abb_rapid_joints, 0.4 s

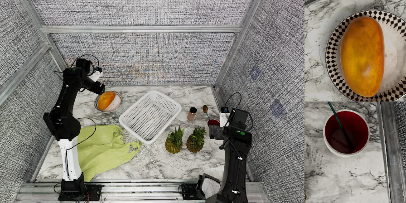R joints -25 57 56 -55 -1 -22, 235 -413 194, 52 -24 -82, -13 -97 20, 93. L joints 0 130 140 -72 3 21, 529 289 207, 46 -6 -89, -35 -93 -12, 92. Camera -125 -58 868, 64 0 -77, -1 -100 0
T_ROB_R: MoveAbsJ [-25.2,56.6,56.1,-54.5,-1.2,-21.8], vmax, fine, tool0;
T_ROB_R: g_MoveTo 92.7;
T_ROB_L: MoveAbsJ [-0.1,129.7,139.9,-72.4,3.2,21.4], vmax, fine, tool0;
T_ROB_L: g_MoveTo 92.0;

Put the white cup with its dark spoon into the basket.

T_ROB_R: MoveAbsJ [-27.3,58.7,52.8,-47.9,-7.0,-13.8], vmax, fine, tool0;
T_ROB_R: g_MoveTo 92.8;
T_ROB_L: MoveAbsJ [-0.2,130.1,139.9,-72.5,2.9,21.2], vmax, fine, tool0;
T_ROB_L: g_MoveTo 92.9;
